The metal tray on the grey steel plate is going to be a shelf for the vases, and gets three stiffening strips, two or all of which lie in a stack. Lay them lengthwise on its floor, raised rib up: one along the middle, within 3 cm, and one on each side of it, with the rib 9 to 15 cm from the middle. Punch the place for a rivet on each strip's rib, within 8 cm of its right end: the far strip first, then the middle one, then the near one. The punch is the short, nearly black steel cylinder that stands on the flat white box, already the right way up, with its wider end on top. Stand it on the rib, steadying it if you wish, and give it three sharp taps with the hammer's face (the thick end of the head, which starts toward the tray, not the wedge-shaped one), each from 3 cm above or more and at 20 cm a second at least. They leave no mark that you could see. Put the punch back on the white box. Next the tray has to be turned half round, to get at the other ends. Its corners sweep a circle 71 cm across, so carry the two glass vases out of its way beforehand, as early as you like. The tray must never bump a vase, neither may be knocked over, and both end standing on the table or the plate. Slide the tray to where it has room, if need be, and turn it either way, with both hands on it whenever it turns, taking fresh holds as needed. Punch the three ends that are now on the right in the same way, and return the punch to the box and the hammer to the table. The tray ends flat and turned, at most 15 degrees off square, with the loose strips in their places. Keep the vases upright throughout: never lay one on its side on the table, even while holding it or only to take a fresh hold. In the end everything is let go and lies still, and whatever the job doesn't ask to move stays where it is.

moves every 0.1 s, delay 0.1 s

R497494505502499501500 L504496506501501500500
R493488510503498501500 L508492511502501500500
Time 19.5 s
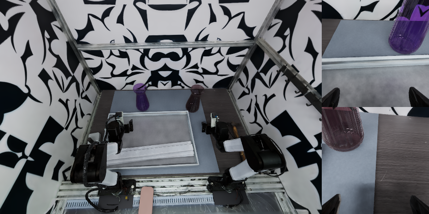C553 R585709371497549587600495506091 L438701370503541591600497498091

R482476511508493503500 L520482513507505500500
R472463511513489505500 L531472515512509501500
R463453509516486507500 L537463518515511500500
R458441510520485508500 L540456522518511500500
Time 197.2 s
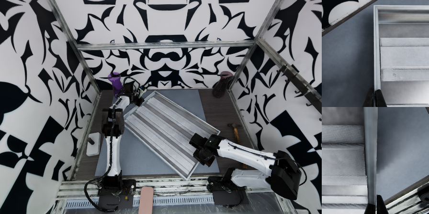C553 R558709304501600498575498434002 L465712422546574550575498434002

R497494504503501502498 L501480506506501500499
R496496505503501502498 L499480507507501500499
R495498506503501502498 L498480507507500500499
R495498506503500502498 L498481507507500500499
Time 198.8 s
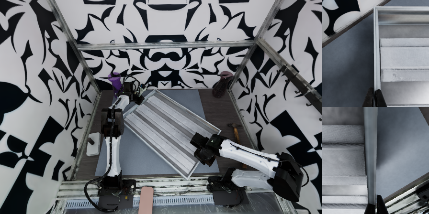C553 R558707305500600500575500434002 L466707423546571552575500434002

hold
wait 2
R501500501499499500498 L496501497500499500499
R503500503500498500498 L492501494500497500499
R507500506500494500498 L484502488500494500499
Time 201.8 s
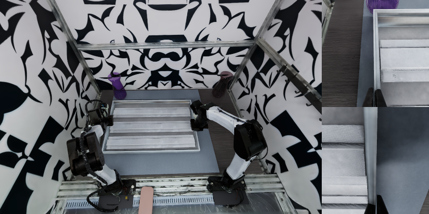C553 R558707354498600503600502502002 L410702377496567575600503502002

R505521493496499498498 L506540492493499497499
R505522491496500498498 L506542492493499497499
R506522490495500498498 L507542492492499497499
R506517490495500498498 L507538492492499497499
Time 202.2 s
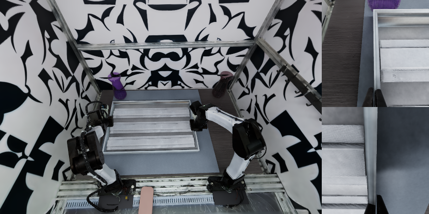C553 R557710355498600503600502503002 L409705377496566575600503503002

R506514490496500498498 L506533492493499497499
R506512490496500498498 L505531492493499497499
R506511489495500498498 L506531491492499497499
R506510489495500497498 L507532491492500497499
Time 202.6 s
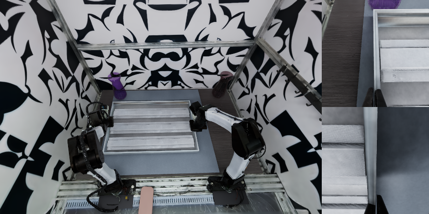C553 R557711355498600504600502503002 L409706377495566575600503503002

R507510488495500497498 L507532491492500497499
R506509489495500498498 L505529491492499497499
R505506491496500498498 L504521492494499498499
R502502497 L502511495496499499499
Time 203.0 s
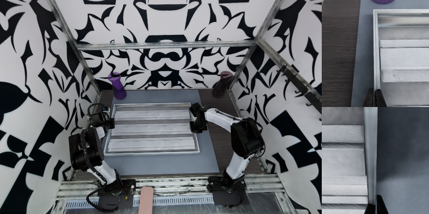C553 R558713353499600500600501502002 L410711376497569573600502502002

L501507496497498499499
L501507496497498499499
L501507496497499499499
L500506496497499499499
L501506496497499499499
L501506496497499499499
L501506496497499499499
L501506496
L501506496
L501506496
L501505496
L501505496
L501505496
L501505497
L501505497
L501505497
L501505497
L501505497
L501505497
L501505497
R500501500500500500540 L501502497
R500501500500500500540 L501500497
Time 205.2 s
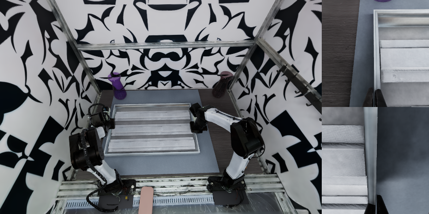C553 R559713353500600500600500502009 L411712376497569572600502503002

R500493498500500500527 L501500497498500499540
R501485495 L501500497498500499540
R501469495 L501491499500500499528
R502454494500500501500 L500481502
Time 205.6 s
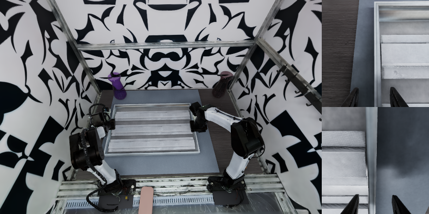C553 R558711354500600501600500502043 L411714374496572569600503504041

R519461490504501502500 L500463504503500498500
R538474485508503503500 L500444506505501499500
R561488480509504503500 L495440498506495499507
R571496482510503503500 L491448486505490499507
